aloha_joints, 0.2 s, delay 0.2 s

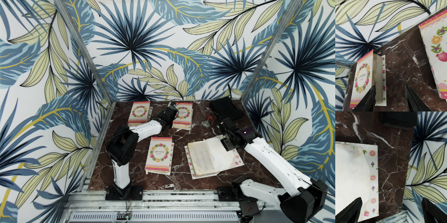R joints 26 62 58 -71 38 3, 227 -312 194, 44 -47 -77, 18 -79 58, 90. L joints -37 107 73 -6 -42 11, 458 101 148, 85 19 -50, -15 -82 -56, 44. Camera -140 45 879, 64 3 -77, 1 -100 -3
[-0.651, 1.870, 1.272, -0.099, -0.736, 0.187, 0.48, 0.453, 1.081, 1.010, -1.243, 0.662, 0.048, 0.97]

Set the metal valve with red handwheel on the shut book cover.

[-0.744, 1.975, 1.415, -0.220, -0.657, 0.065, 0.59, 0.453, 1.081, 1.010, -1.243, 0.662, 0.048, 0.97]
